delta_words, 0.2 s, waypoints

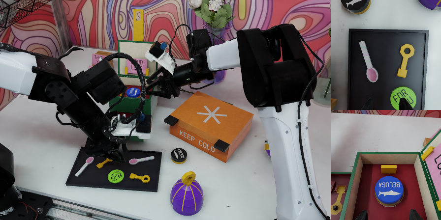R -47 463 669, -89 43 14, 15 -1 99, 44. L -104 497 440, 41 91 7, -4 9 -100, 25. Camera 566, 0 64 77, 100 0 0

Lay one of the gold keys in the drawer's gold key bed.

R down 4 near 1 tipnear 1 tipright 1 open 1 L down 2 near 14 tipnear 4 cw 12 tipleft 5 open 1
